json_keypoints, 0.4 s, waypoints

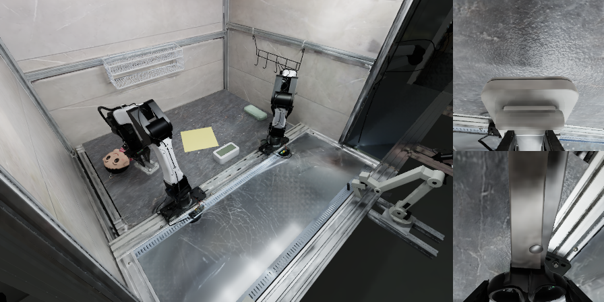R 77 -428 118, 0 3 -100, -90 -44 -2, 69. L 245 347 105, -25 -8 -97, 26 -96 1, 23. Camera -530 511 807, 56 -48 -67, -65 -76 0
{"right": {"points": [76.2, -431.9, 238.2, 116.6, -408.9, 119.0, 37.0, -448.1, 117.5]}, "left": {"points": [274.5, 357.3, 220.8, 250.4, 326.5, 105.3, 239.0, 368.2, 104.7]}}

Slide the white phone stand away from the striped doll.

{"right": {"points": [114.4, -428.9, 238.3, 119.7, -404.7, 118.5, 87.1, -439.9, 119.5]}, "left": {"points": [324.1, 288.2, 204.7, 291.0, 288.7, 88.9, 297.5, 307.6, 88.8]}}
